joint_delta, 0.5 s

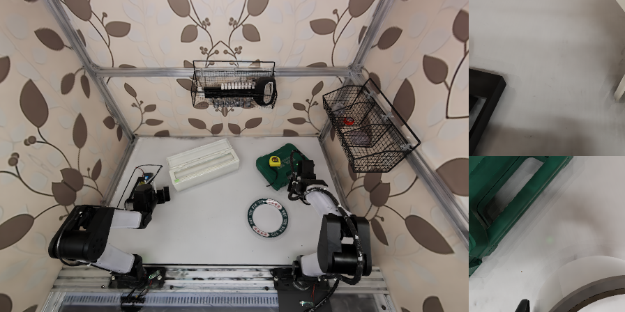R joints -3 84 49 -25 8 15, 345 -346 80, 48 -16 -86, -34 -94 -2, 15. L joints -5 89 20 34 -12 -5, 358 312 45, 82 14 -55, 14 -99 -3, 93. Camera -111 -70 881, 62 1 -78, 1 -100 -1

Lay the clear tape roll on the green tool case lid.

R511638800328439373485
